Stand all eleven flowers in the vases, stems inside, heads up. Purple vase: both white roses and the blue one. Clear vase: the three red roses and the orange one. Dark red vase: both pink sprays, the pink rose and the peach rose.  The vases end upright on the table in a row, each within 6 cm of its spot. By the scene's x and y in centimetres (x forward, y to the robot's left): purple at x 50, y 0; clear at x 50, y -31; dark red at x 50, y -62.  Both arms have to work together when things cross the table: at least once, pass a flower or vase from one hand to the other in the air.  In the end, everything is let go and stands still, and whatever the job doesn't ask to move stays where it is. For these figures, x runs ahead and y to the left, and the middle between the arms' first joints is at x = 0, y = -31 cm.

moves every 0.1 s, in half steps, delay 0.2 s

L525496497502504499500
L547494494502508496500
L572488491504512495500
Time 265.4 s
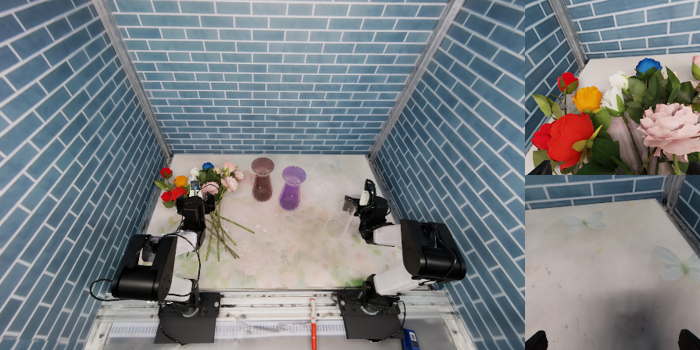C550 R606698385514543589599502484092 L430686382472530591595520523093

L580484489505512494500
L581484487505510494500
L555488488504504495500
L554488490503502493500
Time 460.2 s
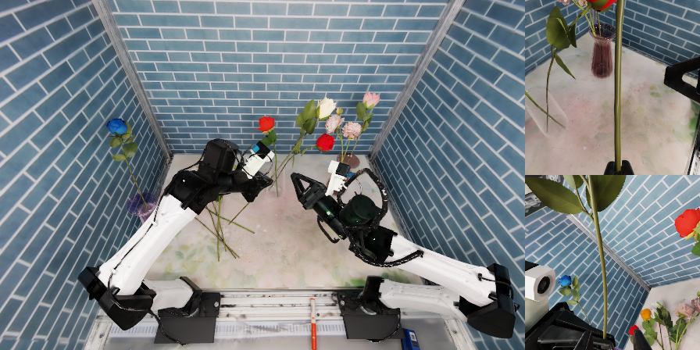C550 R522615348439488579549572549028 L508626350577550541552489415004

R476480522502496506500
R474480523502496506500
R476486522502496506500
R482492513501496504500
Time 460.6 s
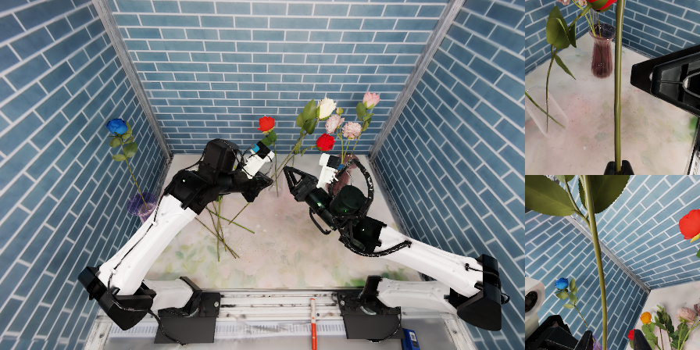C550 R517614353439488579550571549028 L508626350577550541552489415004

R485490510
R486488512501498504500
R486488515
R484494516
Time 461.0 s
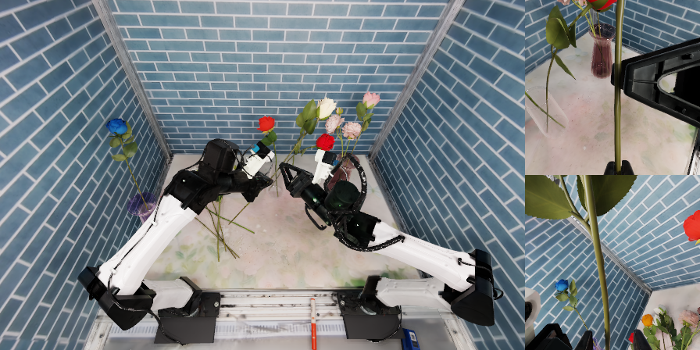C550 R515613356439488578550571550028 L508626350577550541552489415004

R484496516
R488494511
R492494506501496504500
R494494502501496504500
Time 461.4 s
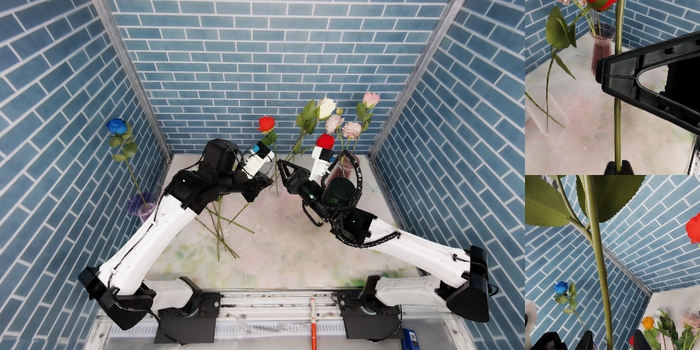C550 R513612358439488579550571549028 L508626350576550541552489415004

R494496502501496504500
R495496503
R495496503
R497498502
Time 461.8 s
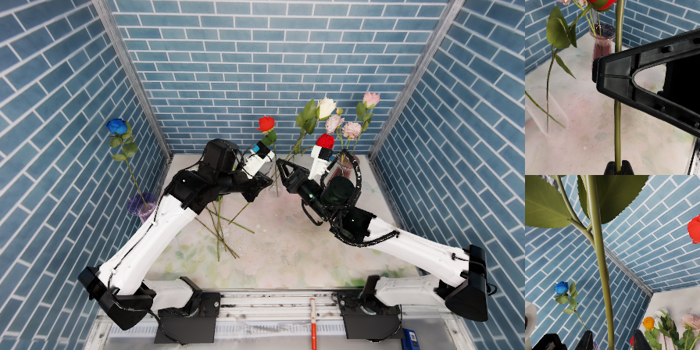C550 R513612358439488578549571550028 L508626350576550541552490415004

R496498501
hold
hold
hold
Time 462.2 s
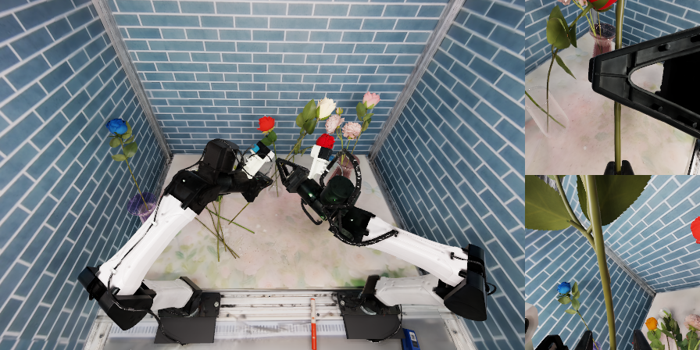C550 R512612358438487578548572550028 L508626350576550541552490415004

hold
R501500502500502500472
R500500500500502500472
R501500502500502500490
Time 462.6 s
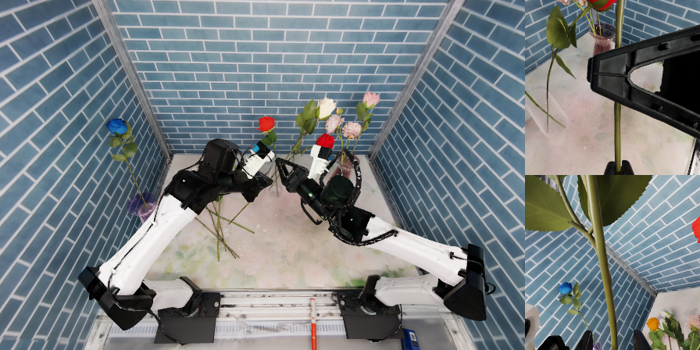C550 R512611358438486577547572551020 L508626350576550541552490415004

hold
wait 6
L500502500500500500523
L500500500500500500523
L500502500500500500517
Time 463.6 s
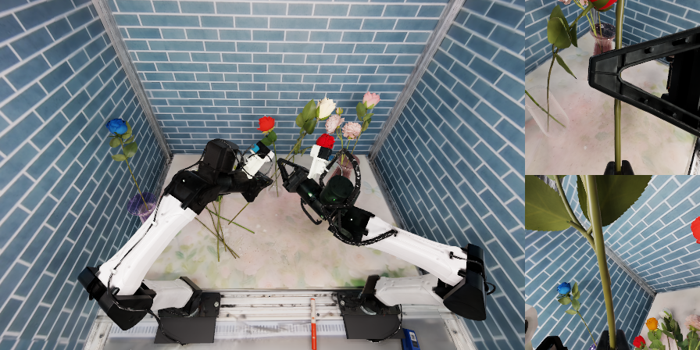C550 R512612358438487578548572550004 L507626350576550541553490416007

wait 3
L484488491
L467476481
L442464472498498501500
L423450466
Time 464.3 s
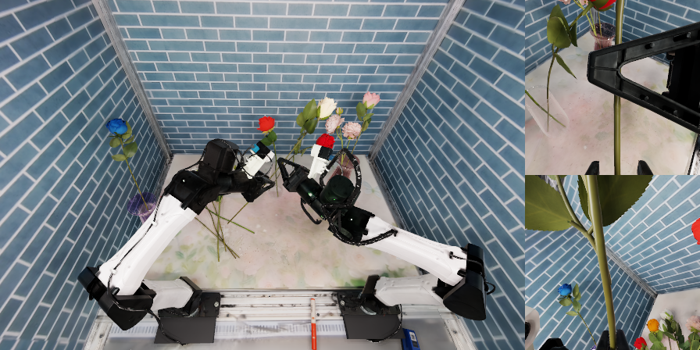C550 R512611359439486578547572550004 L507626350576550541552489415026

L414448460497496499500
L441470463
R522500500501504494497 L448512485483490507500
R544498501503508491497 L447546508472482509500
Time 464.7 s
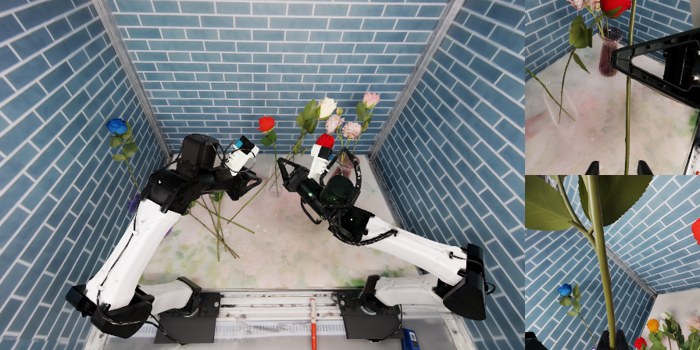C550 R512611359439486578547572550004 L496618347575549544555490417026

R545498498503508491497 L454546515475480510500
R563498500506512484497 L460548520475480510500
R570510503506516477497 L466552521474478508500
R583520508506520469497 L461558532472472509500
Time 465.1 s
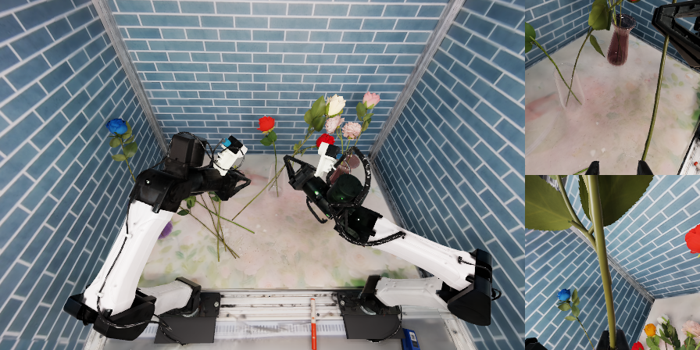C550 R518608358441484579549571550004 L489621348570555545561486422026

R559524505503514473497 L467550526477476509500
R559522508502514472497 L467552526474476508500
R560524512502516467497 L462554529474474508500
R574520519502520464497 L457562532472470509500
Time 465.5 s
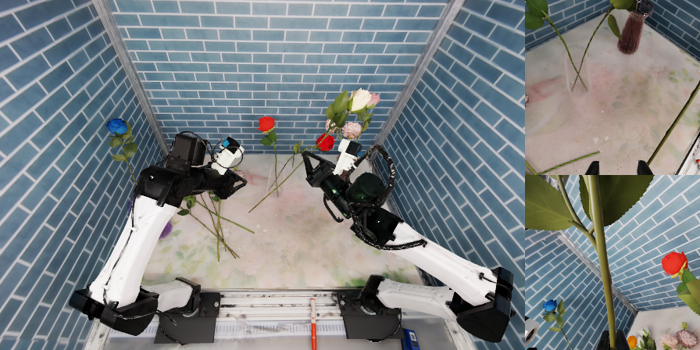C550 R531604359449484585559565548004 L486627351564562546569482430026

R556514510502514472497 L464554525477474509500
R553502510502512472497 L464554525475474510500
R556494514504512471497 L461554527474472508500
R571484521504516468497 L455562534472468509500
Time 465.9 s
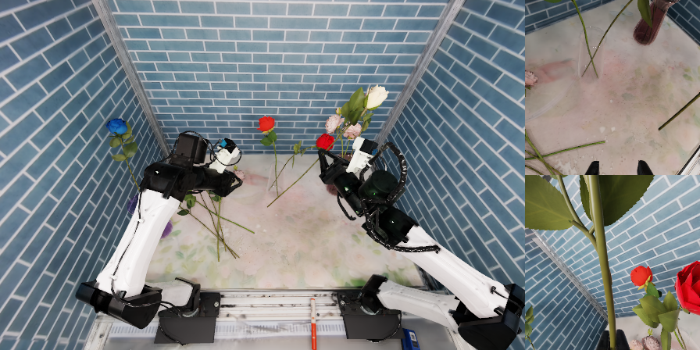C550 R542605362458489590571558541004 L482632355557567547576479438026

R551488511505510475497 L463550523476474507500
R544486511503508473497 L462552522477474509500
R547486519502508472497 L458554524474472508500
R560480531503514469497 L454562529472468509500
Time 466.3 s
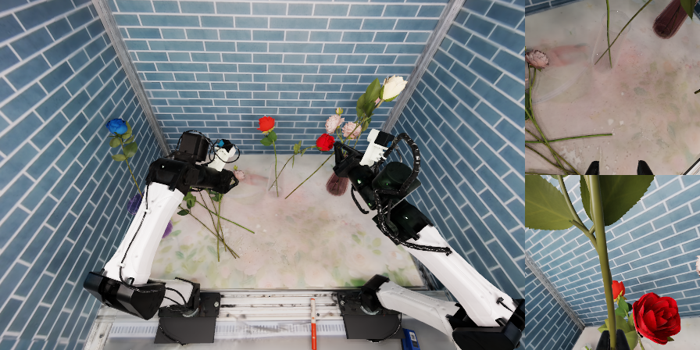C550 R554602366466490594580549534004 L478638360550573546582476449026

R540488523502508474497 L463552521477474509500
R533492523501506473497 L462552519477474509500
R538492530498508470497 L458552520475472510500
R555480540500514468497 L452562526471468511500
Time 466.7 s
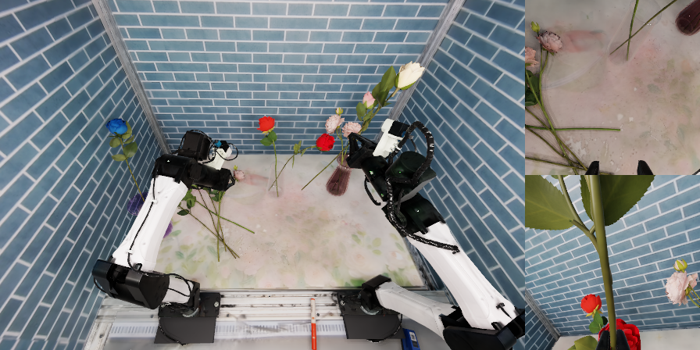C550 R564597371475491596588540527004 L474644364543579544588475459026

R538486527500510476497 L460550520474472508500
R534488528499508474497 L459546519477472509500
R540488533498510472497 L458540520479472508500
R555478544498514470497 L452544526477468509500
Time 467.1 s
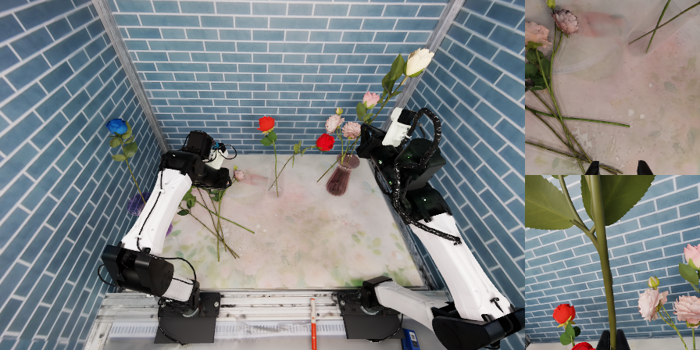C550 R573593376483493598594529519004 L469652368535585539593475472026

R541488535498510477497 L460536520481474508500
R535492537497508475497 L459536519480472509500
R537490543496510473497 L458536520480472509500
R550480555498514472497 L452544526475468510500
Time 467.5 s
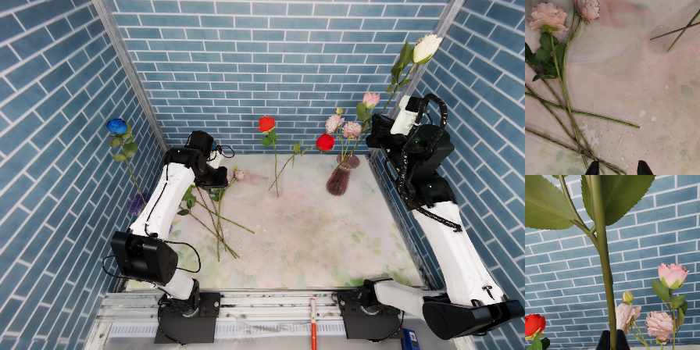C550 R582589383491494599598519510004 L465658372528589535596476484026

R536488541497510478497 L458538517480472509500
R529500548496508481497 L457542515478472510500
R524504559496506481497 L454542518476470512500
R529500570497508482497 L450546523474466511500
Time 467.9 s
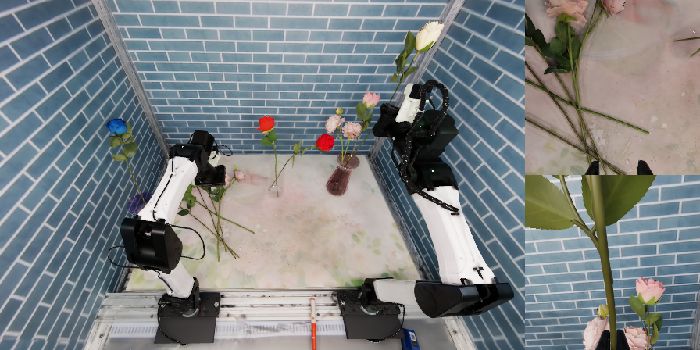C550 R589586391499494600600509502004 L461664376522593530598479496026

R524508581497506485497 L444556524469464512500
R515510582498504487497 L443560523468462513500
R509506569500502490497 L448552517472466512500
R507504559504500492497 L447558515470464513500
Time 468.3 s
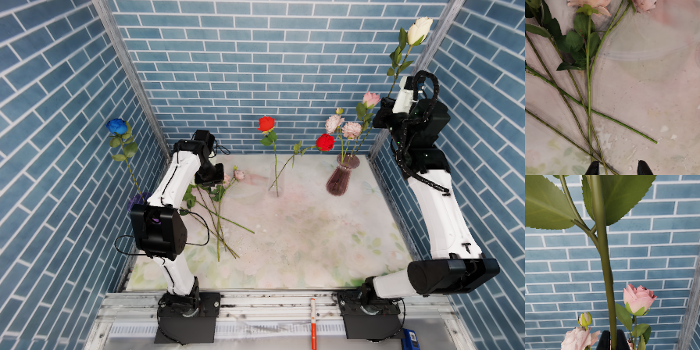C550 R594587402503497600600502497004 L456671382515596523598482510026

R504502548504500495497 L446566513470464513500
R504496541507500495497 L447564515470464513500
R501492526505498497497 L451574507472468512500
R502492513505498497497 L458570500476474512500
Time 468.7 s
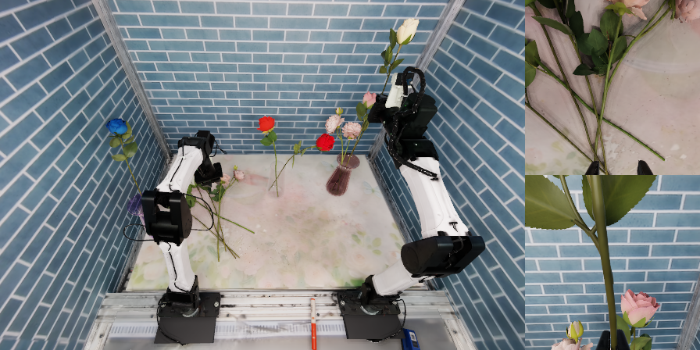C550 R595590412503499600600500497004 L451680387508599513596488525026

R502490503 L463564496480478509500
R501490502 L464558498484480509500
R499492503 L467554498486482507500
R499494503 L471550493488486508500
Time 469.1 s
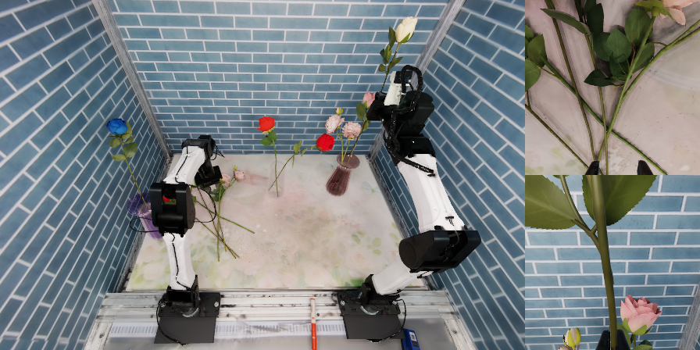C550 R595590414504498600600500496004 L447690390504600505593494536026

R499494503 L476546490487488506500
L478542486487490506500
L480540485489490505500
R498504501 L479540483489492505500
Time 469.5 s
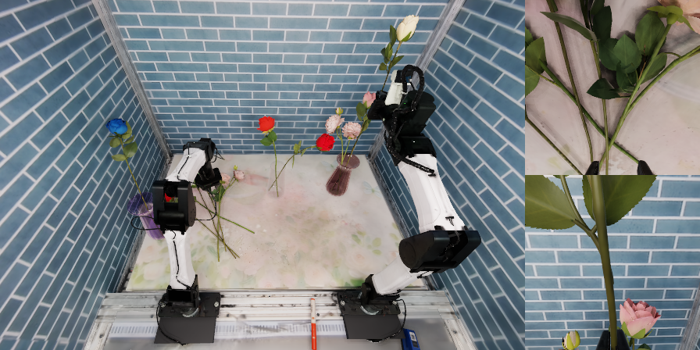C550 R595589414503496600600499497004 L446695391503600504592495538026

L480540482489492505500
L480536485489492505500
L480530485489492505500
R500504500 L479526483489492505500
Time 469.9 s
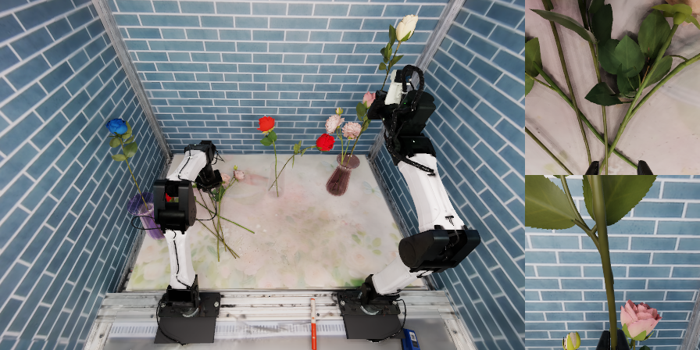C550 R595589415503496600600498497004 L446698391503600504592496539026

L480524482489492505500
L479524480487492506500
L479522480487492506500
L479522480487492506500
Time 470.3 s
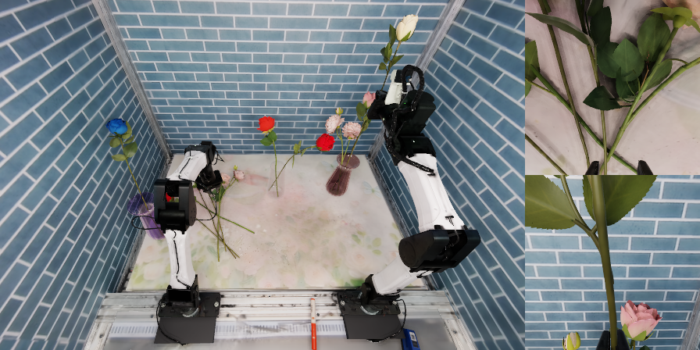C550 R595589415503496600600498497004 L446699392503600505592495539026

L482518481489494505500
L487512482491496504500
L494504487494498502500
L499500491
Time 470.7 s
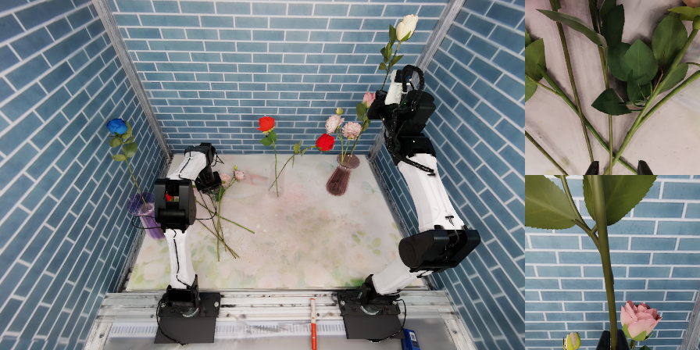C550 R595589415503496600600498497004 L444701391501600502591498541026

L501500494
hold
hold
hold
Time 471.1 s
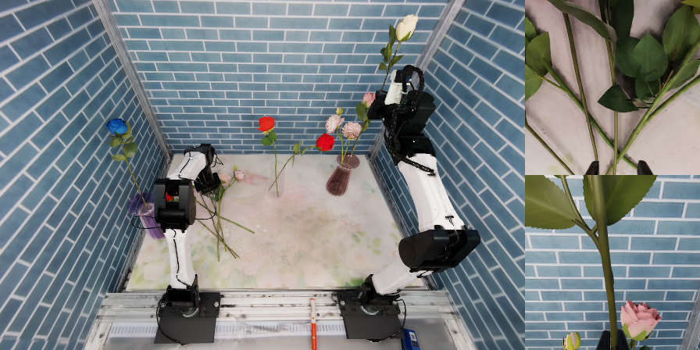C550 R595589415503496600600498497004 L443701390500600500591500542026

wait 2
R499516503502500496497 L501510502
R496532505504498492497 L502518503502500499500
R496556508503498493497 L501526502
R497556507505498494497 L502528503
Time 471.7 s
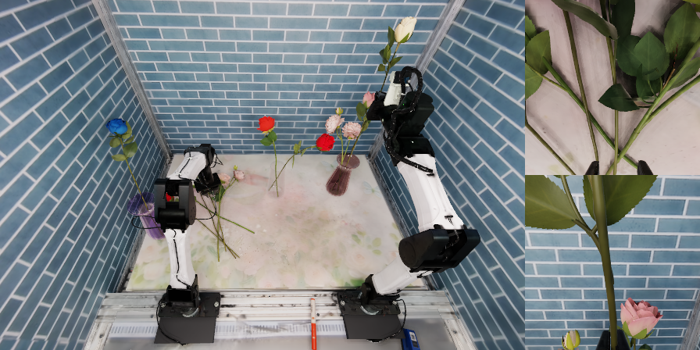C550 R595592416503497600600498497004 L443702389500600499591500542026

R499526498509498496497 L501520509507500500500
R499518496513498498497 L504522512509500499500
R499518496514498500497 L502524513509500499500
R501514494513498501497 L502518513509500499500
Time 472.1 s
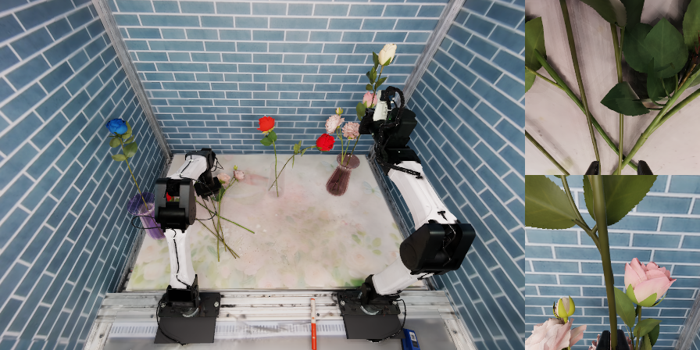C550 R595608419502503600600496498004 L443706387500600497591501542026

R507524495513496505497 L503516515509500499500
R511530495517496510497 L503520515509500499500
R511522495515496511497 L502516513507500500500
R518520490517496517497 L504520512506500498500
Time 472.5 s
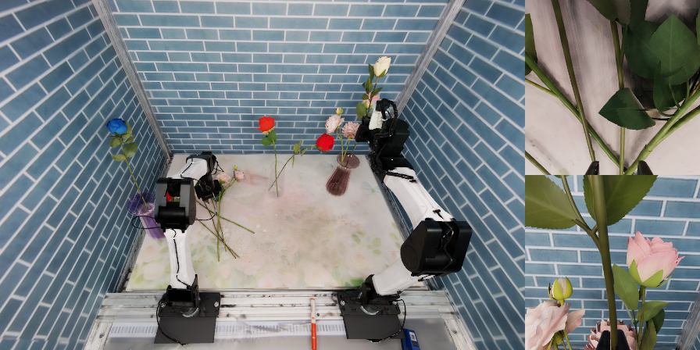C550 R595618419502503600600496498004 L443710387500600497591501542026

R525514487523494523497 L503522515506500498500
R524512486522496521497 L504520512
R526520485520496522497 L502520510
R527514483523496523497 L502518510
